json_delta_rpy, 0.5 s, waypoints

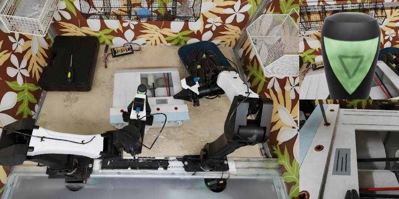R 252 -170 180, -3 93 -37, 100 3 0, 0. L 188 -21 288, 99 -15 0, -15 -99 -5, 29. Camera -113 -36 834, 48 -2 -88, -2 -100 1

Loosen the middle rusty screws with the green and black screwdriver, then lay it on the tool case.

{"right": {"position": {"x": -2.7, "y": -4.9, "z": -18.4}, "rotation": {"roll": -4.1, "pitch": 0.0, "yaw": 1.0}}, "left": {"position": {"x": 1.8, "y": 4.6, "z": 46.6}, "rotation": {"roll": -1.6, "pitch": 0.3, "yaw": -15.7}, "grip": 0.00}}
